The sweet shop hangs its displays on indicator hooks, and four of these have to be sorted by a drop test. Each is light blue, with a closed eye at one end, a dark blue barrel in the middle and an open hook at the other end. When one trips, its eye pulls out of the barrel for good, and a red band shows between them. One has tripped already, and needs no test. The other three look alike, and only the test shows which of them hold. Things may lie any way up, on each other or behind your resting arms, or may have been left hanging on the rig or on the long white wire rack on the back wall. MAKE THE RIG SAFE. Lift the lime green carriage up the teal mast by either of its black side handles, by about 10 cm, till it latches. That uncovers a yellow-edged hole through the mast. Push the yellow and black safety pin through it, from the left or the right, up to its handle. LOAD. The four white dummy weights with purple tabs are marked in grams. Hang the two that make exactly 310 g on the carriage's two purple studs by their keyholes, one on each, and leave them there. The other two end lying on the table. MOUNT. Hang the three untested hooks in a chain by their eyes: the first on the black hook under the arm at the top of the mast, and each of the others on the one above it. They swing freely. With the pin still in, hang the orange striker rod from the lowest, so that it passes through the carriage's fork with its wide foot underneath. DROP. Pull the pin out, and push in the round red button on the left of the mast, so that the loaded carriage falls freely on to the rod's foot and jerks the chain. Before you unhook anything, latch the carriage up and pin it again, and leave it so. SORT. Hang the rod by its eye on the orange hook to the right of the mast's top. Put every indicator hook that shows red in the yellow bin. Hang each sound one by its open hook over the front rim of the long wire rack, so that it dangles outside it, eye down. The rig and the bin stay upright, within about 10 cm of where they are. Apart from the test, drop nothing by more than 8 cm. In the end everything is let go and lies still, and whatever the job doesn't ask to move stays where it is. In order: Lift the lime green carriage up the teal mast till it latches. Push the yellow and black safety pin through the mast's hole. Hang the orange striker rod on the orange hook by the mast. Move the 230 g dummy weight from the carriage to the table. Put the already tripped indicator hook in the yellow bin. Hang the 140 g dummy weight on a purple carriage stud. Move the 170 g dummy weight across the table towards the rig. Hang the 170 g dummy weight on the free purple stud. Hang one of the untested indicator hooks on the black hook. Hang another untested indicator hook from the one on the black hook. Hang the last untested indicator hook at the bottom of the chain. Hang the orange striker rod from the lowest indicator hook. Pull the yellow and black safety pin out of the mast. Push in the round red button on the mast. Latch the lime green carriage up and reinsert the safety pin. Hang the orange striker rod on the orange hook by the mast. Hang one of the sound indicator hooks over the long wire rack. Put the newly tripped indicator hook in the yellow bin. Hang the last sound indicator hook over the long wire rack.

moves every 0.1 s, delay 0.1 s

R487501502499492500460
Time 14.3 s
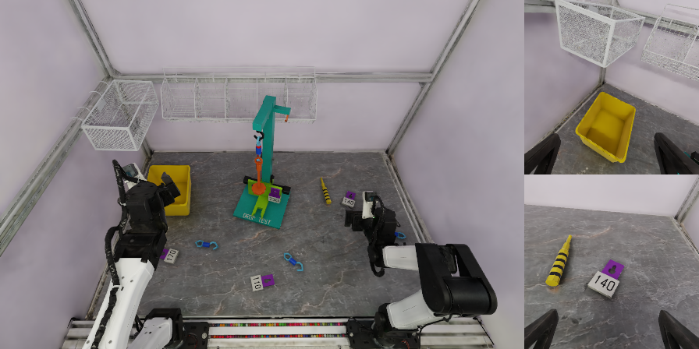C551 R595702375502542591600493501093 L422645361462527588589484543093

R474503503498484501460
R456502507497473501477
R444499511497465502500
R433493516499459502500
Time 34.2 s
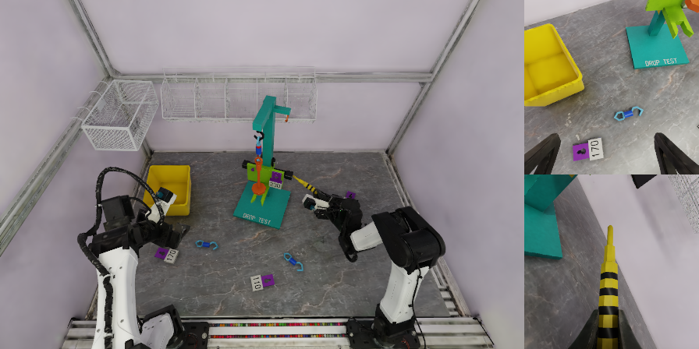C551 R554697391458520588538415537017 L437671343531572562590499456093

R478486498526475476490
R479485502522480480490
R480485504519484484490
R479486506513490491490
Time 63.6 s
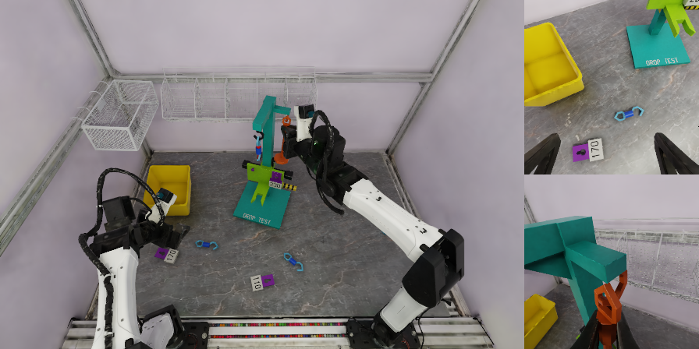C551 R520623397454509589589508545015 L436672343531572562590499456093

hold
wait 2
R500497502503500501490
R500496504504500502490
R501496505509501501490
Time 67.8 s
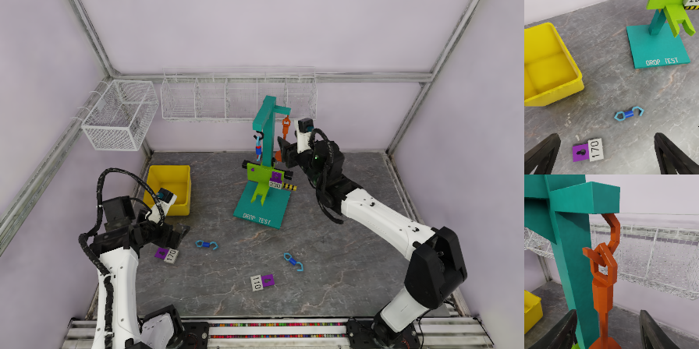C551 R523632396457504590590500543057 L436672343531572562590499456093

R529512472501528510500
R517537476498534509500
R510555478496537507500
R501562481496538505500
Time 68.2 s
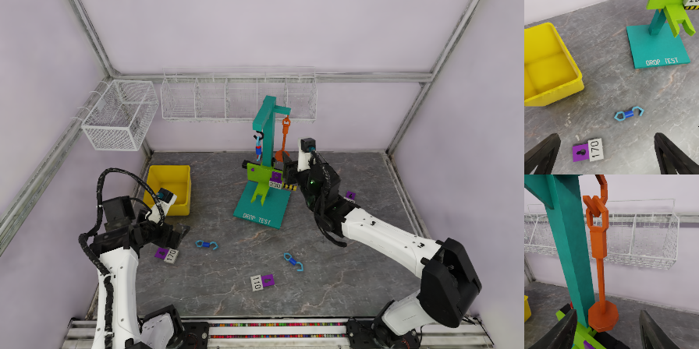C551 R526641386476505597597502524057 L436672343531572562590499456093

R495569483496537504500
R492566487497535502500
R492560489498533501500
R492541497501529502500
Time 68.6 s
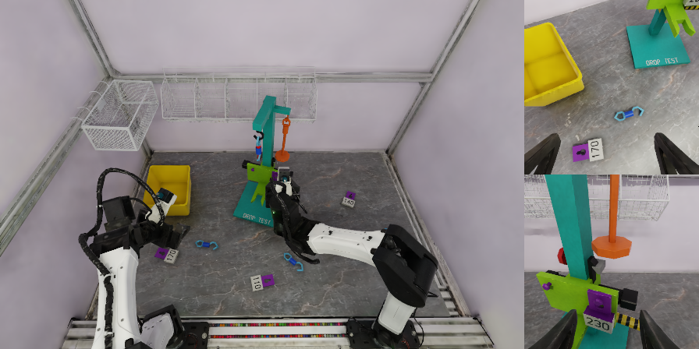C551 R518671380509514599600496492057 L436672343531572562590499456093

R492528503503524503500
R496517508503518503500
R498513510503514502500
R501505506502509501500
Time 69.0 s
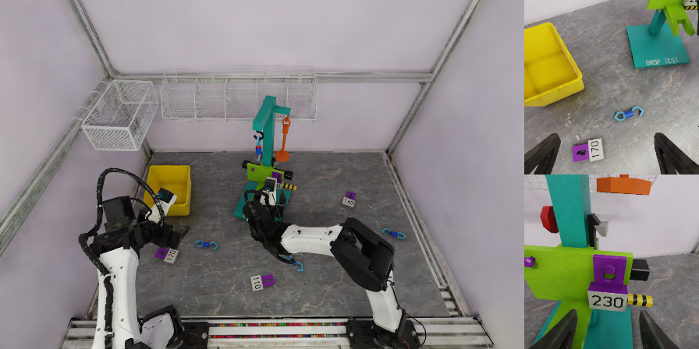C551 R514680381524513596597496476057 L436672343531572562590499456093

R503499503502507501500
R504496500502505501500
R503495500502504502500
R503496500501503501500
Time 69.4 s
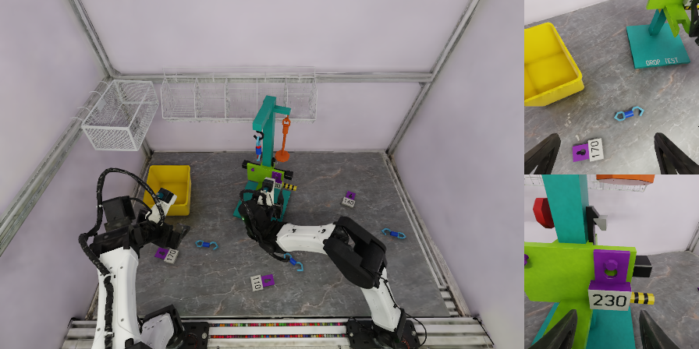C551 R514681382528513595596496472057 L436672343531572562590499456093

R503496501501503501500
R502497501
R501498500
hold
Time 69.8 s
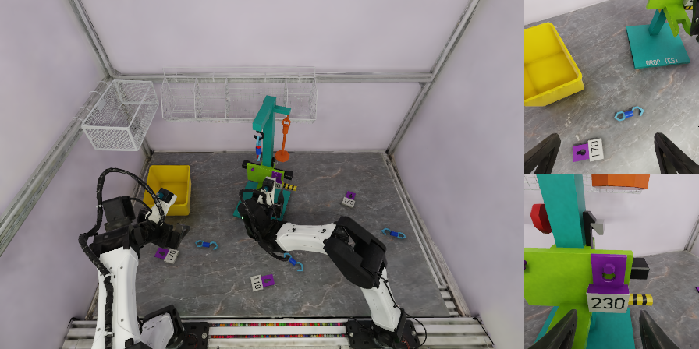C551 R514680382530512595595498470057 L436672343531572562590499456093

hold
hold
hold
hold
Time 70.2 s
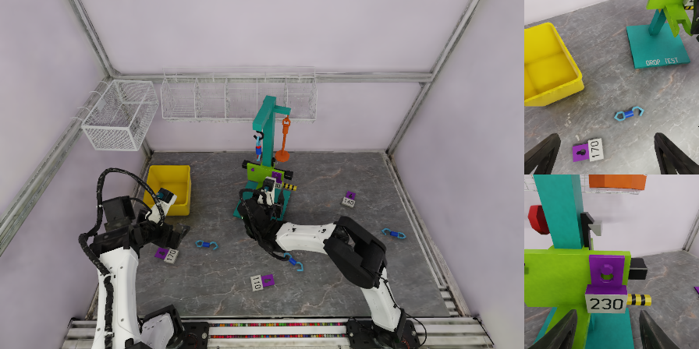C551 R514681382531512594595497469057 L436672343531572562590499456093

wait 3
R500500507501500501500
R501499511
R500498512502499502500
R502497513
R502496514
R500497513
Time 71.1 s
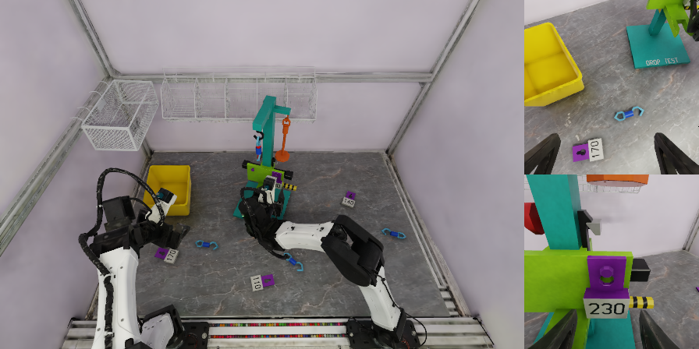C551 R515681385532511594595499468057 L436672343531572562590499456093

R500497512
R500498512
R500498512
R499498510
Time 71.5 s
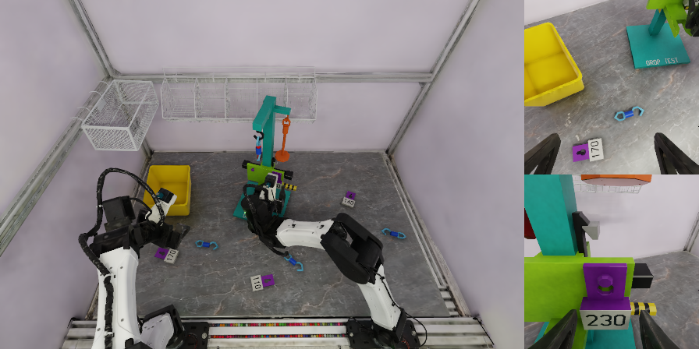C551 R516681387532511594595499468057 L436672343531572562590499456093

R498498507
R497497505
R497497504
R497497504
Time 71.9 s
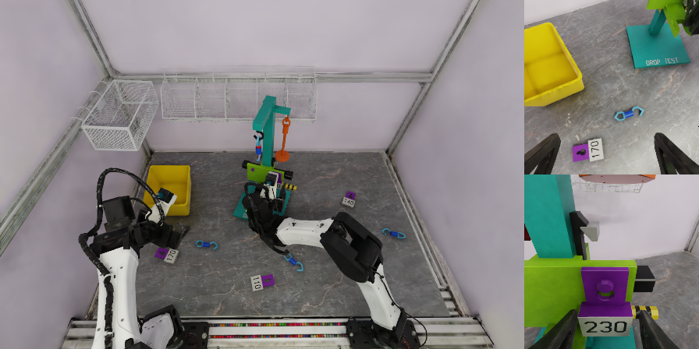C551 R516681389532511594595499468057 L436672343531572562590499456093

R497498504
R498498503
R499499502
hold
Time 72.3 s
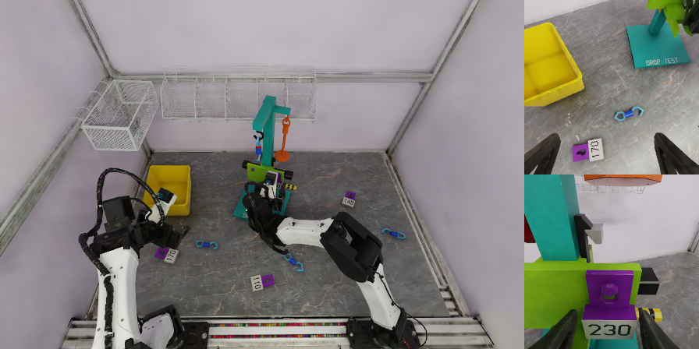C551 R516681389530511595595500470057 L436672343531572562590499456093

hold
hold
R501500500500501499477
R501500500500501499477
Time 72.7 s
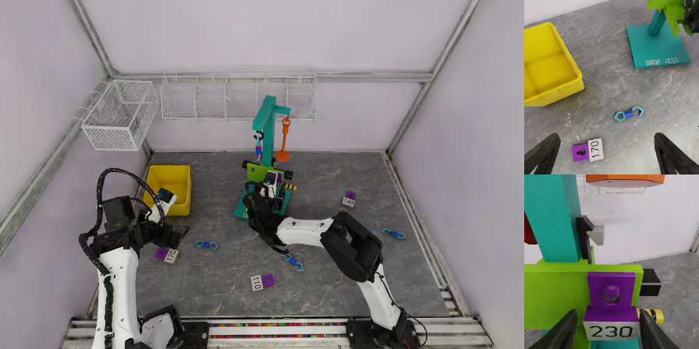C551 R516681390530511595595500470053 L436672343531572562590499456093

R500500500500500500487
R499500500500500500490
R499500500500500500490
R499500500500500500490
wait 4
R499497500
R499495499499499499490
R499493499
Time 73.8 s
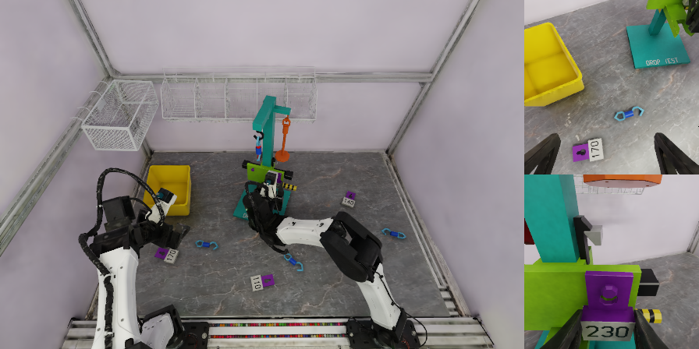C551 R516681390531510595595499469046 L436672343531572562590499456093

R499491499
R499489498499499499490
R499488498499499499490
R499488498
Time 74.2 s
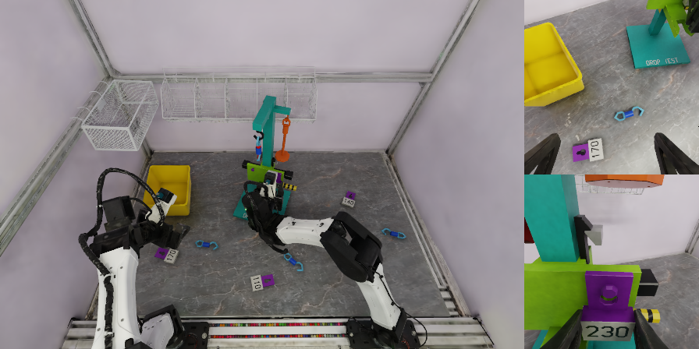C551 R516681390532511594595497468046 L436672343531572562590499456093

R499488498
R499488498
R499487498
R499488498
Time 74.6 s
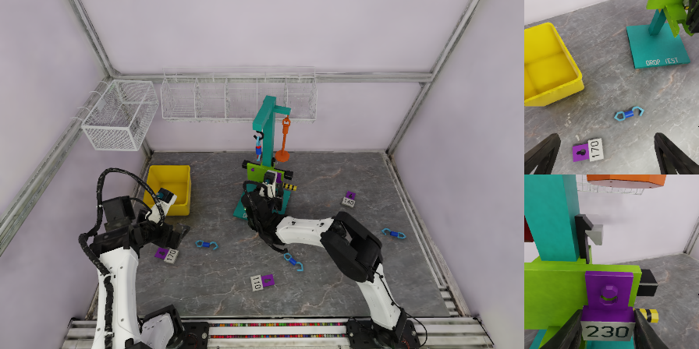C551 R516681389532512594595495468046 L436672343531572562590499456093

R499488498
R499489499
R500489500502500503490
R500490500502500503490
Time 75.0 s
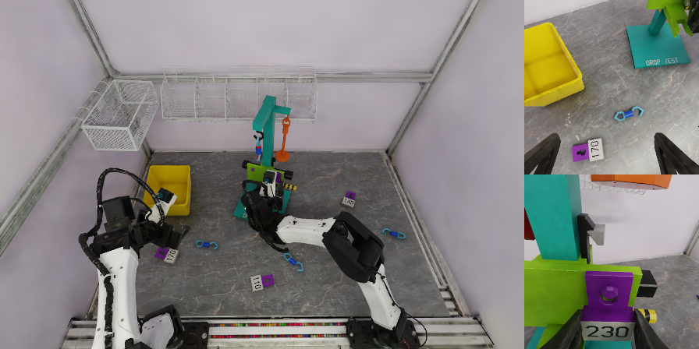C551 R516680389531513594595493469046 L436672343531572562590499456093

R500490500502500503490
R500492500502500503490
R500495500502501502490
hold
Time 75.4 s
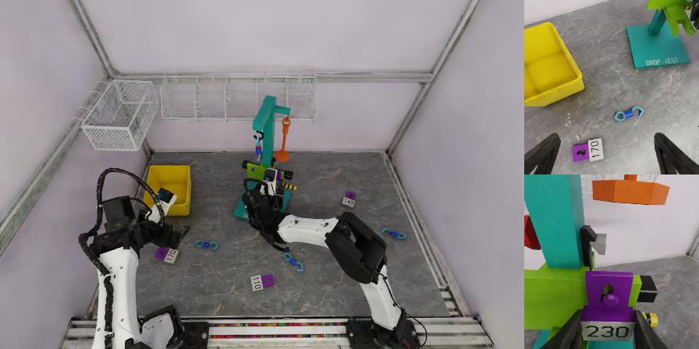C551 R516678390529513595596496471046 L436672343531572562590499456093

R502501500
R503502500
R503502500
R503502500
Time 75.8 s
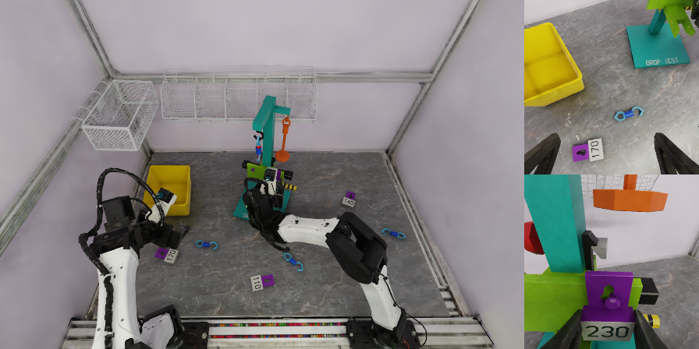C551 R515677390529512595596497471046 L436672343531572562590499456093

R503503500
R502503500
R501504500
R500504500
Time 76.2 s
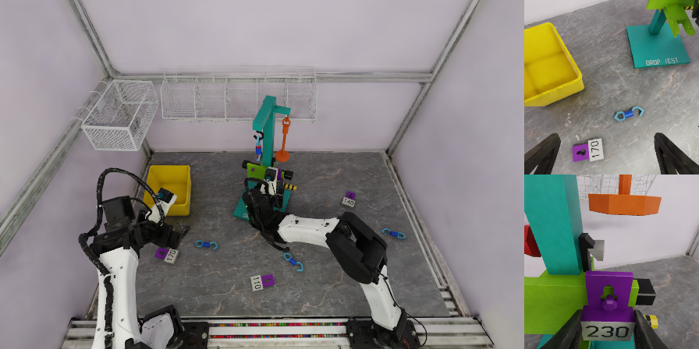C551 R516677390530512595595498470046 L436672343531572562590499456093

R500504500
R500504499
R500505498
R500504498
R500504498
R499504498
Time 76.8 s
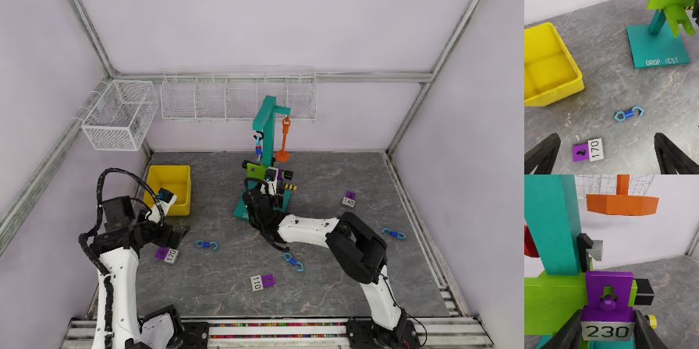C551 R516677389531511594595497469046 L436672343531572562590499456093

R499504498
R499504499
R499504499
R499504499
R499504499
R498504499
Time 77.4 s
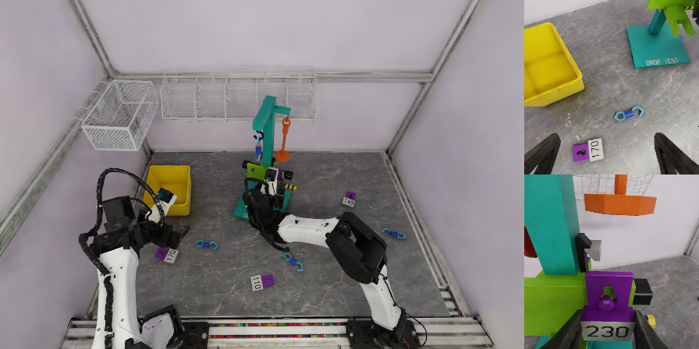C551 R517677389531511594595497469046 L436672343531572562590499456093

R499504499
R499503499
R500502500
R500502500
R500502500
R500502500
R500502500
R500502500
R500502500
R500502500
R500502500
R500502500
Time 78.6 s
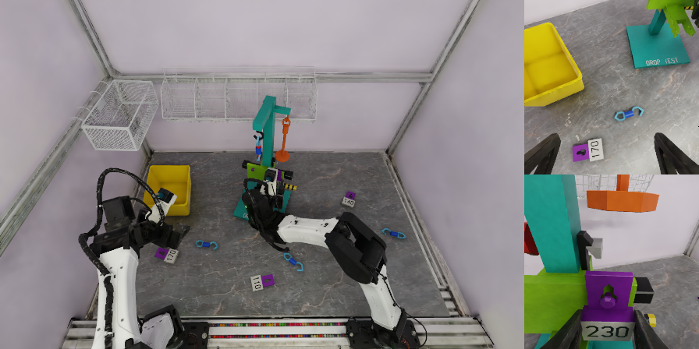C551 R516677389531511594595497469046 L436672343531572562590499456093

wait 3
R499500497
R498499494
R498499494
R498499494
R499499494
R499499494
R499499494
R499499494
R499499495
R499499495
R499499495
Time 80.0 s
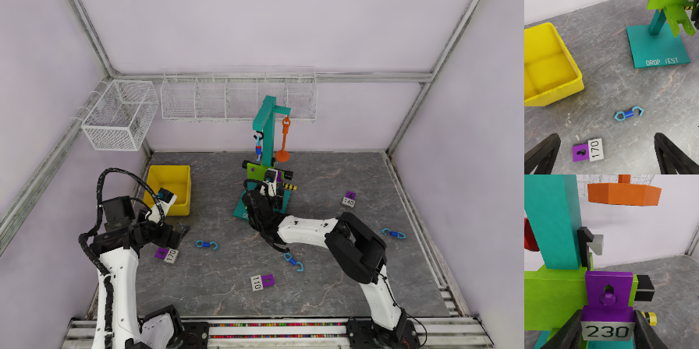C551 R516678389531512594595497470046 L436672343531572562590499456093

R499499495
R499499495
R499499495
R499499495
R499499495
R501499498
R502499500
R502499501
R503499503
R504499505
R504499505
R503499505
R503499505
R503499505
R503499505
R503499505
R503499505
R503499505
R502499504
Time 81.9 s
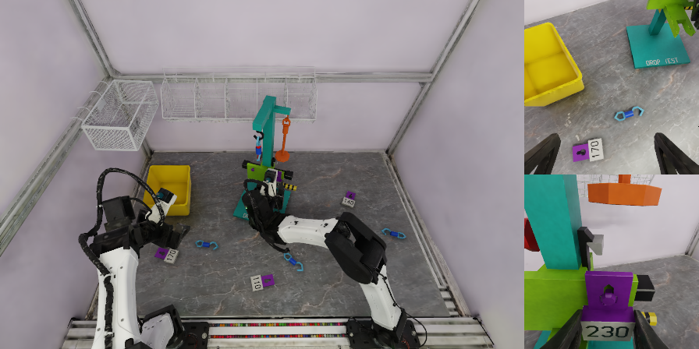C551 R516678389530512595595496470046 L436672343531572562590499456093

R501499503
R500499503
R500499503
R500499502
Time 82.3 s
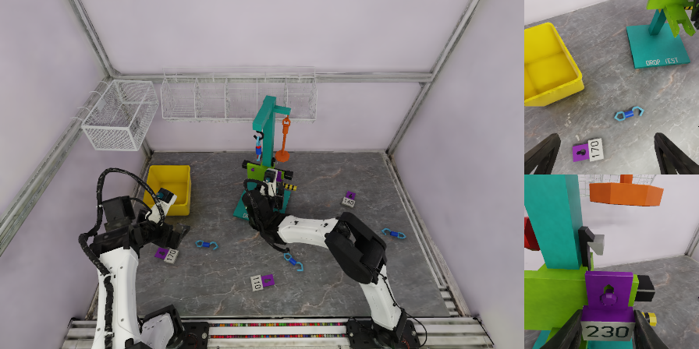C551 R516678389530512595595496470046 L436672343531572562590499456093

R500499502
R501499502
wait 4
R499498499
R498498496
R498498497
R498498497
R498498497
R498498497
R498498497
R499498497
R500498498
R501498499
R501498499
R501498499
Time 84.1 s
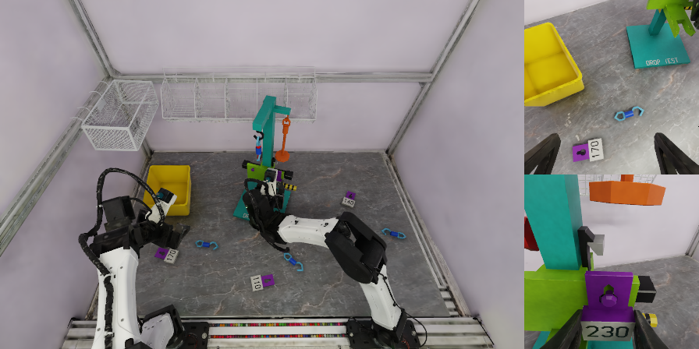C551 R516678389530512595595496470046 L436672343531572562590499456093

R500498499
hold
hold
hold
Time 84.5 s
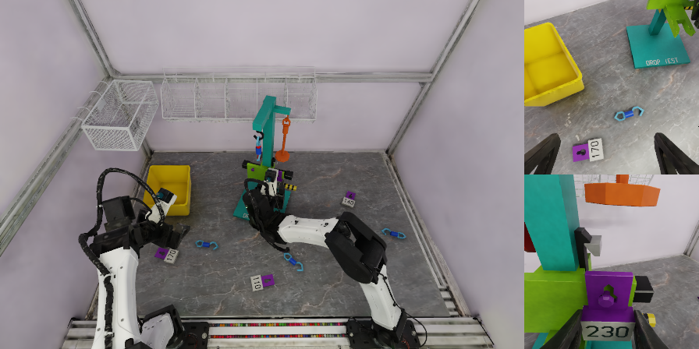C551 R517678389531512594595496469046 L436672343531572562590499456093

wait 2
R498500496
R497500494
R498500493
R500500495
R501500497
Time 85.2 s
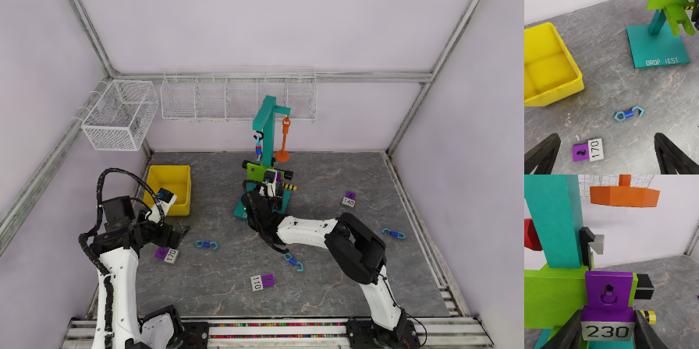C551 R516678388531511594595497469046 L436672343531572562590499456093

R501500498
R501500498
R501500498
hold
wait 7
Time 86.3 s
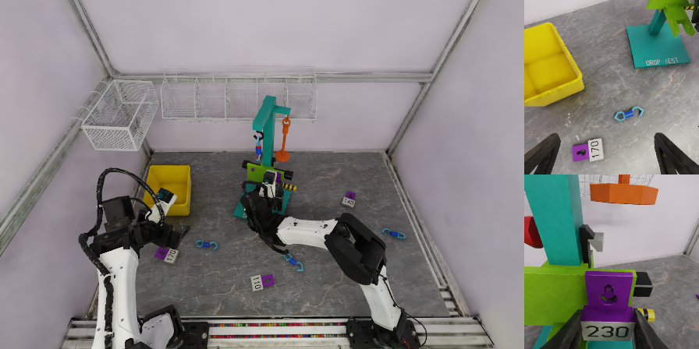C551 R516678387531512594595495469046 L436672343531572562590499456093

R501497502
R501497502
R501497502
R501498502
R501499502
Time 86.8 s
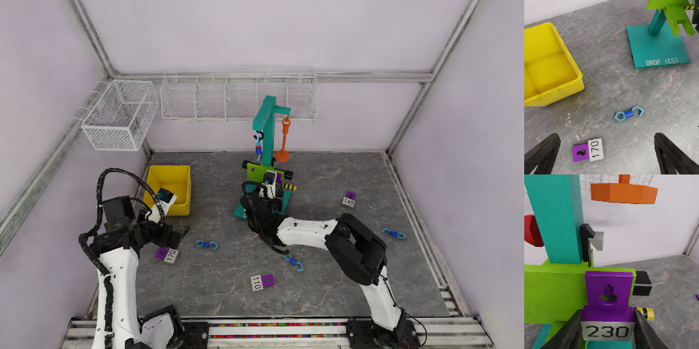C551 R516678387531512594595496469046 L436672343531572562590499456093

hold
hold
R499501495500501500490
R499502489
R497507478497500501490
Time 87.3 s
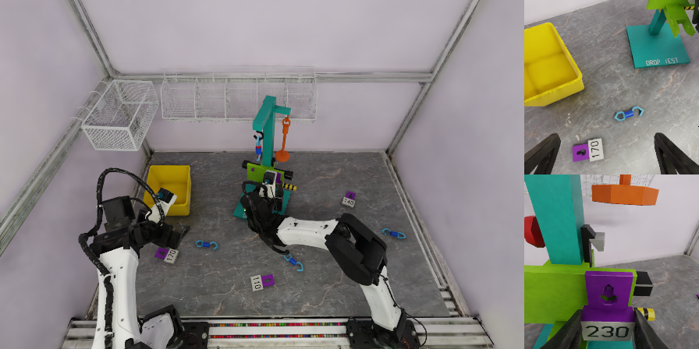C551 R515678387530512595595496470046 L436672343531572562590499456093

R493512467494498502490
R501519462485494506490
R512526463476491510490
R526533463466490512490
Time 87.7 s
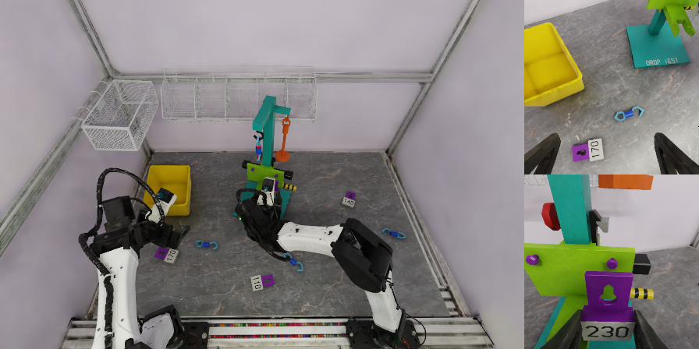C551 R513680377521523595598500478046 L436672343531572562590499456093

R532537462459490513490
R534541462454492511490
R533544461452494508490
R529547461451497506490
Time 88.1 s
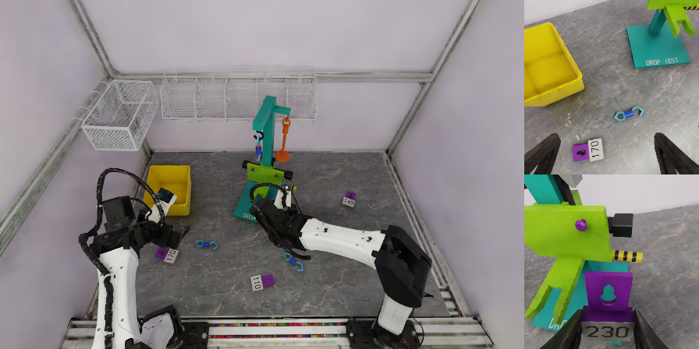C551 R522685367506559581598510486046 L436672343531572562590499456093

R526547461451498505490
R522542463451501505490
R519536466453502506490
R517537469454504505490
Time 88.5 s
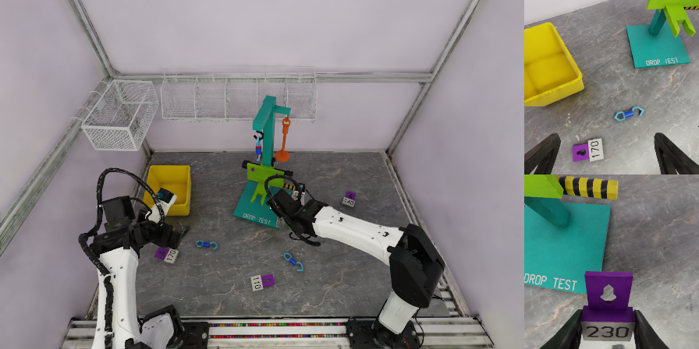C551 R529694360501585552598511481046 L436672343531572562590499456093

R517545469453505503490
R518550470455505502490
R518549472459506502490
R516545478468505501490
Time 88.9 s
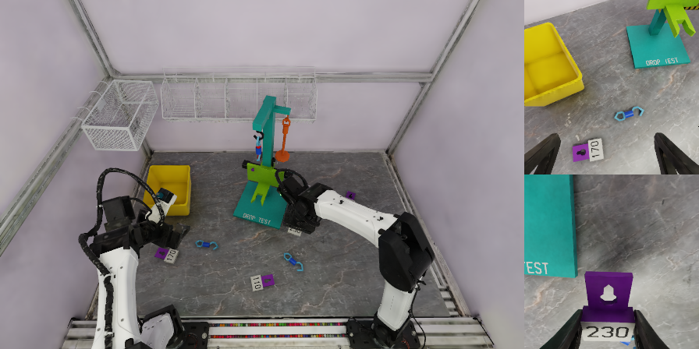C551 R536705354495599513595508469046 L436672343531572562590499456093

R512542485476503500490
R508536487484501499490
R507532487488499497490
R506524488491499497490
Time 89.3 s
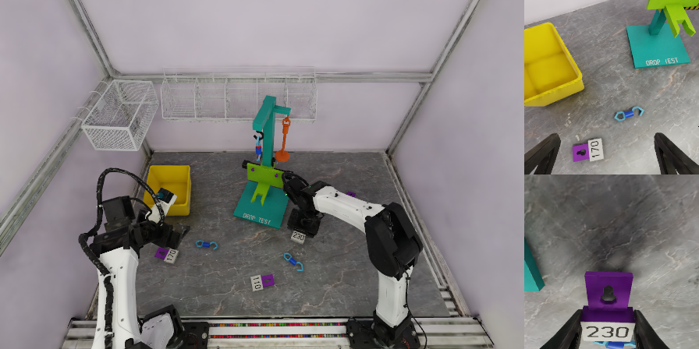C551 R537713353493600500593507464046 L436672343531572562590499456093

R507522487491499496490
R508520486490499496490
R508519486490499495490
R509519485490499495490
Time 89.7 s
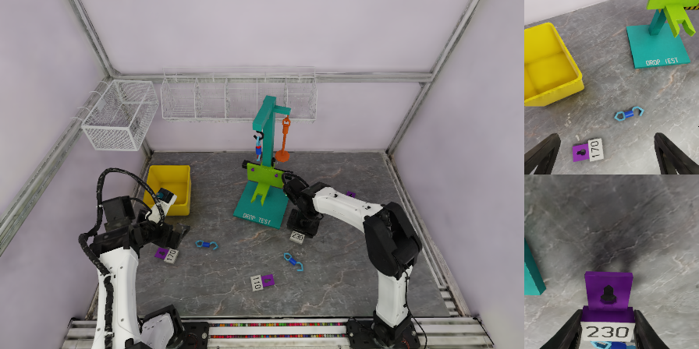C551 R537714354492600501593508464046 L436672343531572562590499456093

R509519485490499495490
R508515487491499496490
R507508490494499497490
R505503493496499498490
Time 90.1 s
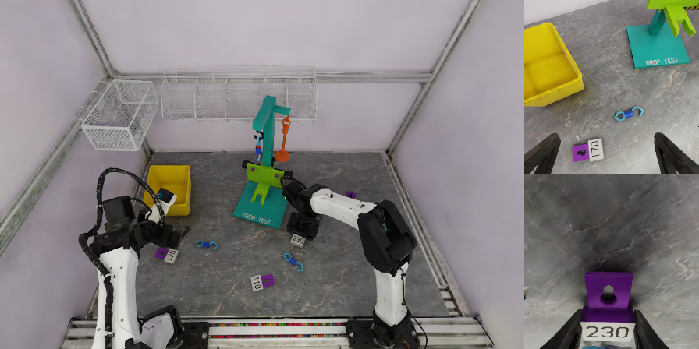C551 R538718351495600494593503464046 L436672343531572562590499456093

R503500496
R502500498
hold
hold
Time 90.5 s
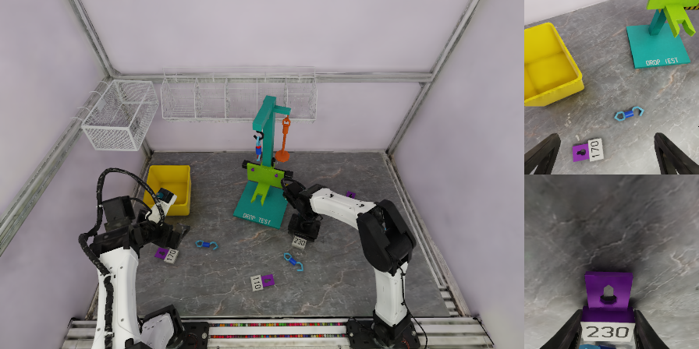C551 R539718350496600492594501465046 L436672343531572562590499456093

hold
hold
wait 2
R499500501501500500523 L505491507505496499460
R499499501501500500523 L511482515509492497460
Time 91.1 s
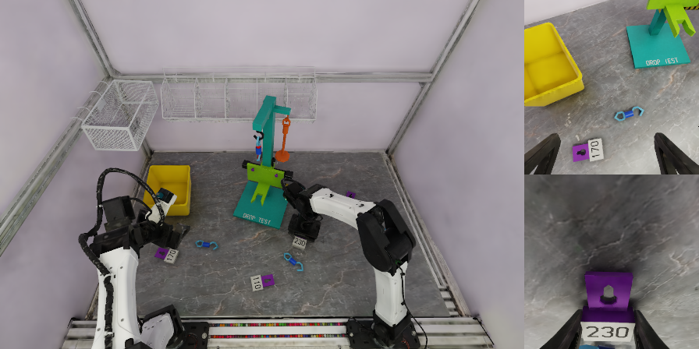C551 R539718350496600492594501465049 L436672343531572563590499457084

R501489498499500500516 L525466523516489494467
R504479495498499499500 L535457527520487492488
R512468502 L544449529524487490493
R521461510 L547443531526486489500
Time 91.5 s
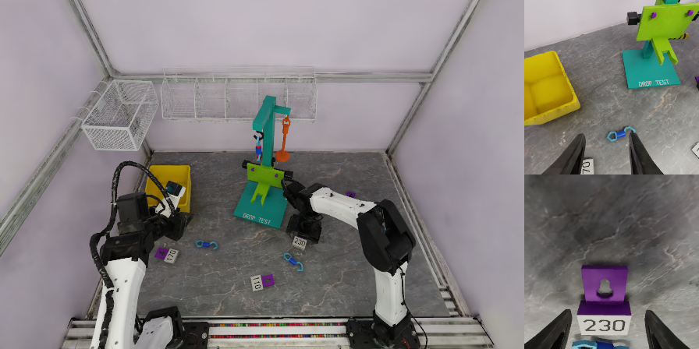C551 R540717349498599490594499465067 L448663348532560573591501459043

R538462526503499501500 L548441531527486488500
R551467536504499501500 L548438532528486487500
R559477543504498500500 L548437533529486486500
R561484546503497499500 L549433534530487485500
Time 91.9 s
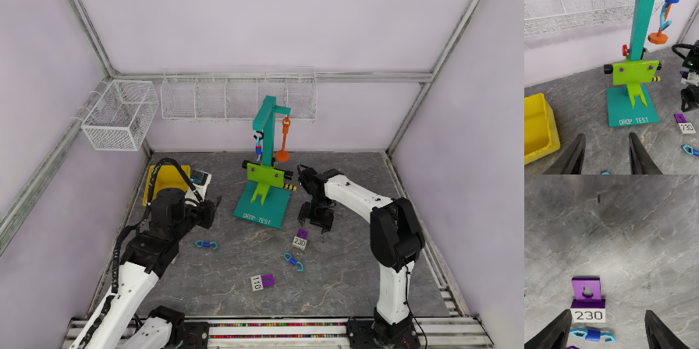C551 R555707360495599491592501461067 L473649355537538585591502459042

R560494546502496498500 L547432534529488485500
R560505545500496497500 L544431533529490485500
R557512539499497497500 L535441530526491487500
R554513536500498497500 L529453526522493489500
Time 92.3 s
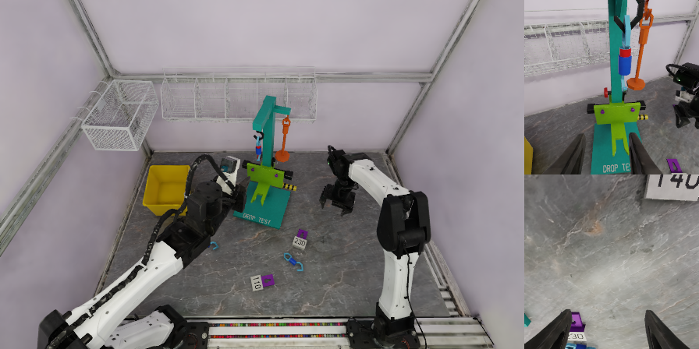C551 R575706376494600494591503459067 L492637364537516592593503462042

R544512529500498497500 L520466520516494492500
R537512524501499498500 L516475515511496494500
R527511517 L508479508509497496500
R521509513500500498500 L502482504507497497500
